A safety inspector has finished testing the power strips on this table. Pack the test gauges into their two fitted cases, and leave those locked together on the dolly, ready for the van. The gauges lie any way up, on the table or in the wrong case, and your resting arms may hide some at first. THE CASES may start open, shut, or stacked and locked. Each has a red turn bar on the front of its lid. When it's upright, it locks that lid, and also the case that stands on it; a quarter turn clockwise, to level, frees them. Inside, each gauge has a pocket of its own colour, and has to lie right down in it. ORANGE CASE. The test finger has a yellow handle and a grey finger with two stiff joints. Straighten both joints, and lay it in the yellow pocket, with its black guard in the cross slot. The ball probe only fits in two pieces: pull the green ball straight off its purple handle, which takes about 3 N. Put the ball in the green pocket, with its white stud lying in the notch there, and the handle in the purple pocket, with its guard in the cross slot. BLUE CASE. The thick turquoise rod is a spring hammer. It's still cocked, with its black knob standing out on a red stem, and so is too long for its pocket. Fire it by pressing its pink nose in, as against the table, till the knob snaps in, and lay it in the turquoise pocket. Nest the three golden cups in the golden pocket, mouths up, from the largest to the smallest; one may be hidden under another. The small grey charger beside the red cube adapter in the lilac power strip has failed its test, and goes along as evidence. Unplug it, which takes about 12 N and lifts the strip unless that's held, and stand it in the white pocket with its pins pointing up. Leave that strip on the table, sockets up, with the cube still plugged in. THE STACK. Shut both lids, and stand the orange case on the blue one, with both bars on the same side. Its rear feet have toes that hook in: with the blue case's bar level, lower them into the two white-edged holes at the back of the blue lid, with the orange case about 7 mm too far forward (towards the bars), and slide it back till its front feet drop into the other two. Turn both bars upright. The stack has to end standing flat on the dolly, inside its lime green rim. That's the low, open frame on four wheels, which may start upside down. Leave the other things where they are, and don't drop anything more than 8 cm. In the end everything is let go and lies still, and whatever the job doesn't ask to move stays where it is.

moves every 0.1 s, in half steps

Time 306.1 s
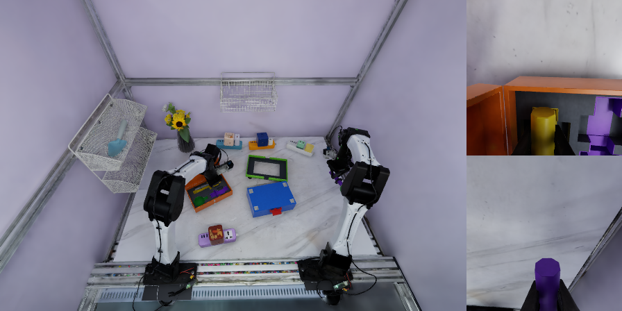C550 R623695382501599487597502524017 L477708384518596520549509413020

L493520495
L493520495
L493520495
L493520495
L493520495
L494512498
L496504498
L494504498
L493506497
L491508496
L489508495
L489512495
L489514495
L489518495
L489520495
L489520495
L489520495
L489520495
L489520495
L489520495
L489520495
L489520495
L489520495
L489520495
L489520495
L489520495
L489520495
L489520495
L491506496
L493490497
L491492496
L489494495
L489494495
L489494495
L489494495
L489494495
L491494496
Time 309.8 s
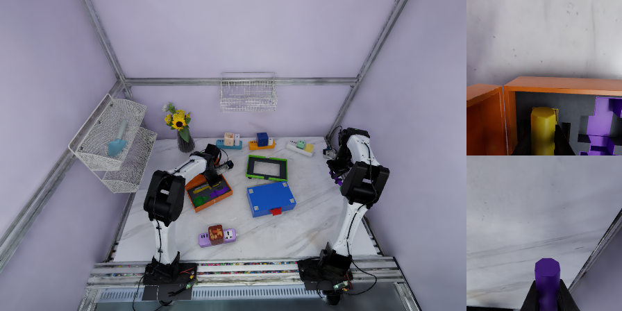C550 R623696382501599487597502524018 L477708384518596520549509413020

L493494497
L492494499
L496492500
L498492504
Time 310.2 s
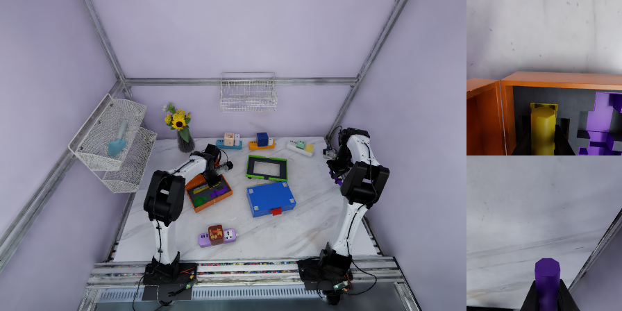C550 R623696382501599487597502524018 L476708383516597519549509413020

L500492506
L500492504
L500492504
L501494503
L501496503
L501496503
L501496503
L501496503
L502496501
L502496501
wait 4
L503502499
L503508499
L503514499
L503520499
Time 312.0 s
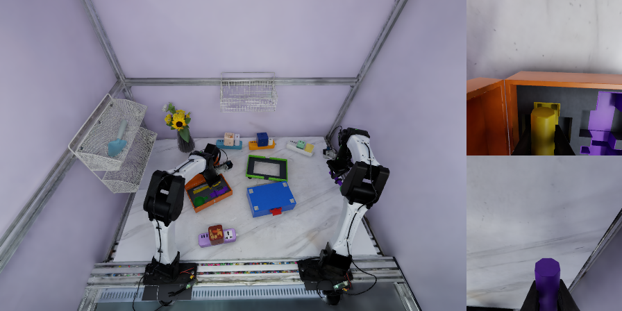C550 R623696382501599487597502524018 L475707384516597520549510414020

L503520497
L502520496
L500522494
L501520492
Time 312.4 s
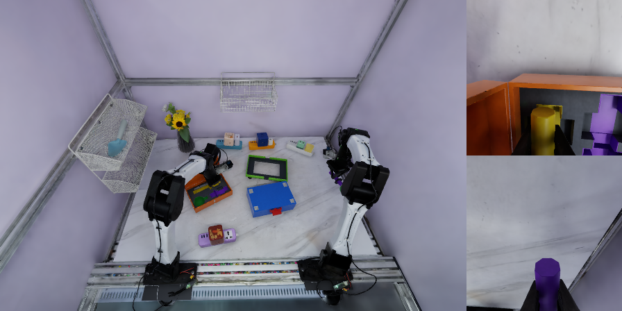C550 R623696382501599487597502524018 L476707385516596521549510414020

L499522491
L499522491
L499518491
L502510496
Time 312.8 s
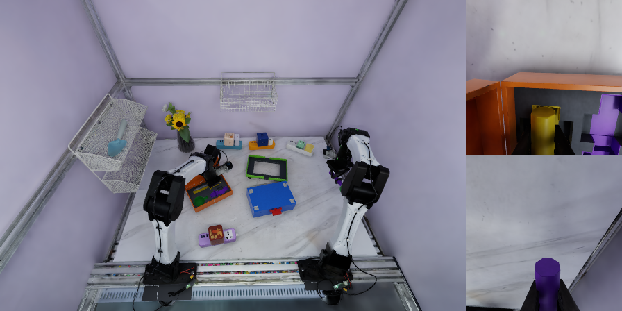C550 R623696382501599487597502524018 L475709384516597520549510414020

L501508498
L501506498
L501506498
L501506498
L501506498
L501506498
L501506498
L501506498
L501506498
L501504498
L501504498
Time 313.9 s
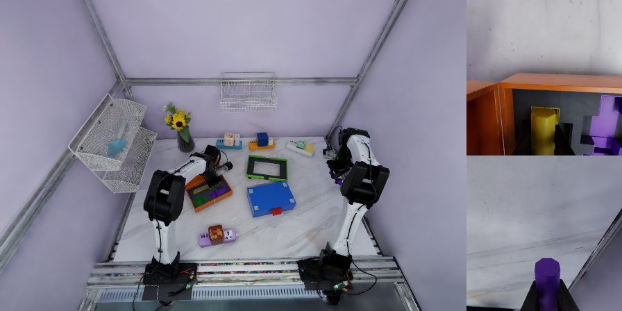C550 R623696382501599487597502524018 L475709384516597520549509413020

hold
hold
L498502499499500502514
L498502499499500502511
R497498501 L499496502500500500509
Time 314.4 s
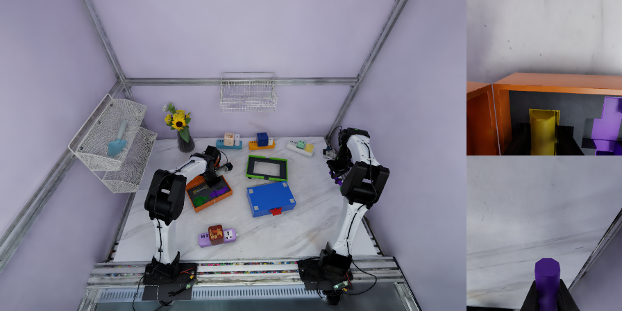C550 R623696382501599487597502524018 L475711384516597519549509413031

R496498500501498503490 L499492502
R481494499503498508490 L499472497
R467488495507498514490 L498450495
R438478494512498524490 L500420489
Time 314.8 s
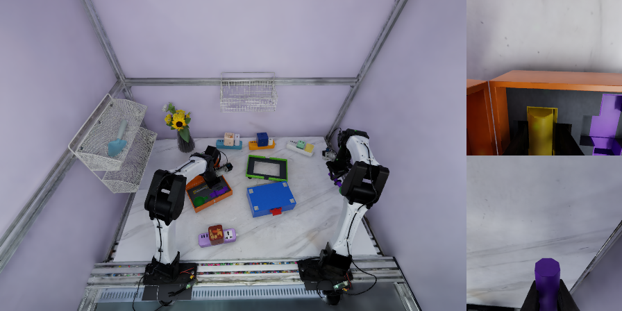C550 R621698380499599484597505524017 L475710382515597517549507413031

R415460498521496532490 L505392489
R383434500532496543490 L520380478507500494500
R363420503540494551490 L533382466506498491500
R348418501541496558490 L544398451492490477508
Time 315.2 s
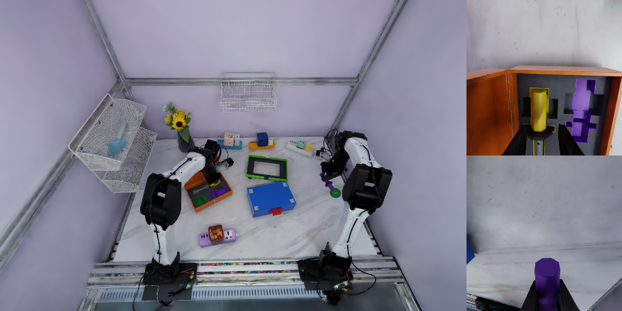C550 R606693377481598492594520527018 L477698380516597518549508413032

R341420502541496564490 L545410443476482462508
R339424503540496566490 L543414442465474447514
R336424505541498569490 L544410440460468438510
R336418505540498570490 L544404440457466431515
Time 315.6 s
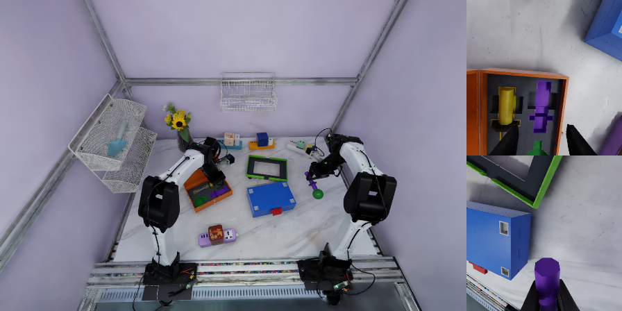C550 R584687374455589504585541534018 L483690372534594505558483420049

R335412506542498571490 L548398440458466429510
R338408510543498574490 L553394439457466426514
R339406508543498574490 L553394438457466424509
R339400508543498576490 L551398432453468425507
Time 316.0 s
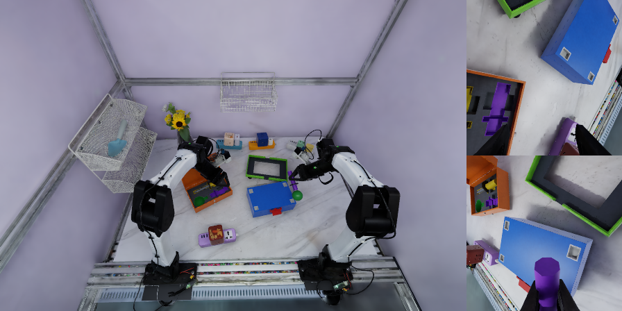C550 R560681370432572513570559541018 L489680365561579495560450438065

R341394509543496576490 L550402436453468425500
R342388511544496576490 L551398443454468423500
R344382512546496577490 L549396449456468422500
R347376511547494580490 L536410469472476441500
